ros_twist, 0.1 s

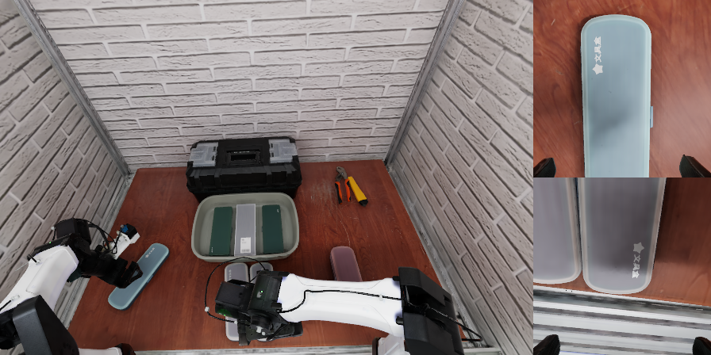R 87 -33 101, 3 0 -100, 10 -100 1, 87. L 262 382 92, 30 -16 -94, -46 -89 0, 87. Camera -75 -41 822, 68 0 -73, -3 -100 -3

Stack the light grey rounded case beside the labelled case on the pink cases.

right_twist: {linear: {x: 0.002, y: -0.003, z: -0.018}, angular: {x: 0.03, y: 0.01, z: 0.00}}
right_gripper: {position: 0.088}
left_twist: {linear: {x: 0.000, y: 0.000, z: 0.000}, angular: {x: 0.00, y: 0.00, z: 0.00}}
left_gripper: {position: 0.088}
